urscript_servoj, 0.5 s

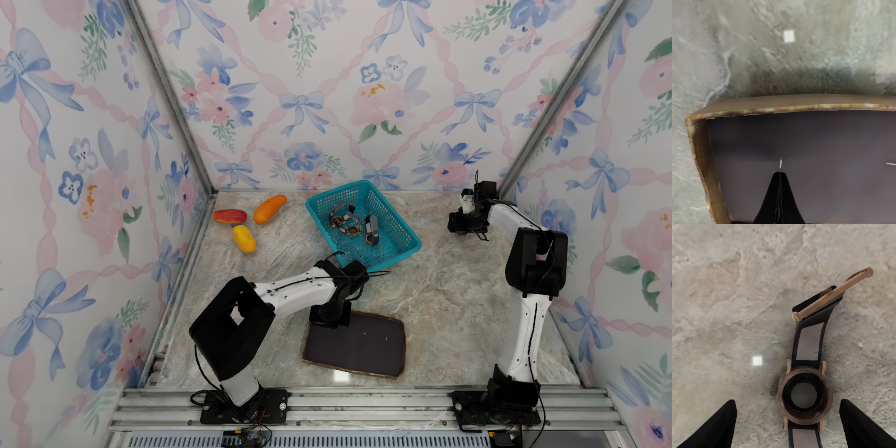R joints -6 133 105 -34 -2 -6, 558 -361 36, 46 -1 -89, -1 -100 1, 74. L joints -46 96 61 -55 -1 -39, 193 103 49, 0 0 -100, -13 -99 0, 0. Camera -125 106 871, 63 -2 -77, 0 -100 2
servoj([-0.1130, 2.3262, 1.8352, -0.5949, -0.0375, -0.0997]) # right
rq_move(51) # right
servoj([-0.8105, 1.6766, 1.0568, -0.9595, -0.0089, -0.6745]) # left
rq_move(255) # left

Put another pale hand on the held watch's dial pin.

servoj([-0.1121, 2.3142, 1.8399, -0.5783, -0.0526, -0.1006]) # right
rq_move(49) # right
